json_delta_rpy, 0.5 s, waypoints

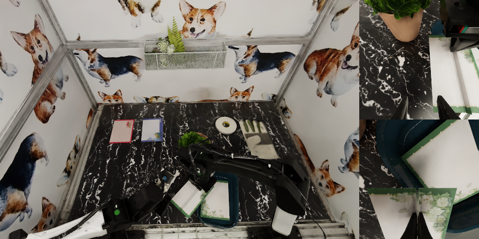R 174 -21 104, -2 -1 -100, -69 -72 2, 2. L 145 110 136, 55 -52 -65, -68 -73 0, 41. Camera -121 66 894, 64 -1 -77, -2 -100 -1

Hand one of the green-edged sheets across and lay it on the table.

{"right": {"position": {"x": -0.2, "y": 1.8, "z": 10.5}, "rotation": {"roll": 0.0, "pitch": -0.5, "yaw": -2.1}, "grip": 0.00}, "left": {"position": {"x": -4.6, "y": 5.6, "z": 3.4}, "rotation": {"roll": 0.0, "pitch": -0.3, "yaw": 5.5}, "grip": 0.45}}
